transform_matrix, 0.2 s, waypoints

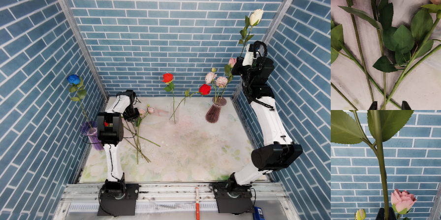R 502 -319 524, 100 -3 5, -3 -100 3, 4. L 426 283 93, 3 -1 -100, 41 -91 3, 26. Camera -145 73 876, 65 -2 -76, -1 -100 1
right matrix: -0.049 -0.032 0.998 0.502 0.032 -0.999 -0.031 -0.319 0.998 0.030 0.050 0.524; gripper: 0.004
left matrix: 0.913 0.406 0.031 0.426 0.406 -0.914 -0.015 0.283 0.023 0.026 -0.999 0.093; gripper: 0.026

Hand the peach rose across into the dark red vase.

right gripper: 0.000
left matrix: 0.910 0.414 0.004 0.420 0.414 -0.910 -0.005 0.286 0.002 0.006 -1.000 0.091
